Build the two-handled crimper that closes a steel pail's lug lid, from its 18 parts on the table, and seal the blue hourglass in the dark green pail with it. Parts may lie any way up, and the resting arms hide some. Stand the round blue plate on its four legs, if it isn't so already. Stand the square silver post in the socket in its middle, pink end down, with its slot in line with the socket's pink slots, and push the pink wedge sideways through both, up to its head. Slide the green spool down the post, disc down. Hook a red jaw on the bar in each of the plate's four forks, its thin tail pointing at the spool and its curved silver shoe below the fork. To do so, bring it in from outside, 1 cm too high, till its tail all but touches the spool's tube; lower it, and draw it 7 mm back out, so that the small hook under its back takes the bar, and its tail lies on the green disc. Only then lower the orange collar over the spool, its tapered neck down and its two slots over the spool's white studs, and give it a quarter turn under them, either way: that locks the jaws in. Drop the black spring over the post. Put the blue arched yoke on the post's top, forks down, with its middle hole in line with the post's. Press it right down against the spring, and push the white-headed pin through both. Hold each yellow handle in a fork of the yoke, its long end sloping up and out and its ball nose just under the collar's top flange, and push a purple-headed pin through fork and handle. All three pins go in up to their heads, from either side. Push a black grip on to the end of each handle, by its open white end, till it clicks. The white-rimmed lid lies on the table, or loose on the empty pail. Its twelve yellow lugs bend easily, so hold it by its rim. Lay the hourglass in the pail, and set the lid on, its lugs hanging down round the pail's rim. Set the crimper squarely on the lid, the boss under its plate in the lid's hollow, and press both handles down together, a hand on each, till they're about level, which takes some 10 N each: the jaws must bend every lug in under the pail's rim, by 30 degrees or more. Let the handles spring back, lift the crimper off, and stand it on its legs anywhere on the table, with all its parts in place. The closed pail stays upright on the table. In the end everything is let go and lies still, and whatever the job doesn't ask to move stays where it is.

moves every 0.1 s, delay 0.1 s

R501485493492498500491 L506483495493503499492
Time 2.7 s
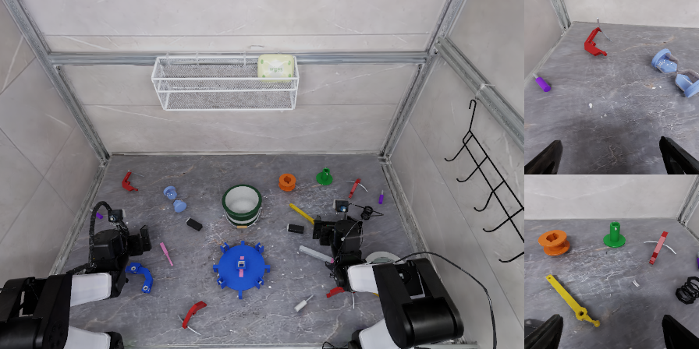C550 R559700378505539592600499495090 L398706370483547587598504517090

R502471485484497500491 L512466490486505499492
R501455481479495500488 L516448487482508498488
R503456476473495500492 L520447483477509498492
R504477467464494499487 L521468472468510498487
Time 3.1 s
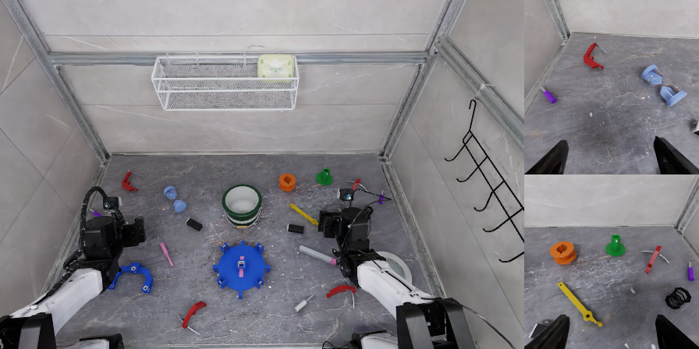C550 R559684377502543590600499498077 L400689371486550586599504514077

R503492459459493498491 L523482465463510498491
R503491456459493498487 L522480461463510498487
R502483455461493499491 L521474462465510498492
R502479456462493500488 L520471463465510498488
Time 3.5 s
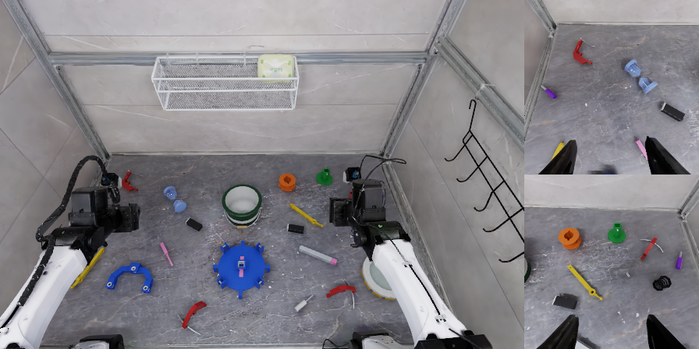C550 R560670371499566575600498503060 L406673367494569572600504504061

R502478455462493500492 L521470462466510498491
R501492461470494500495 L515485466473508498495
R500504468478496500500 L509500470481505499500
R500514473485497500500 L503512474486503500500
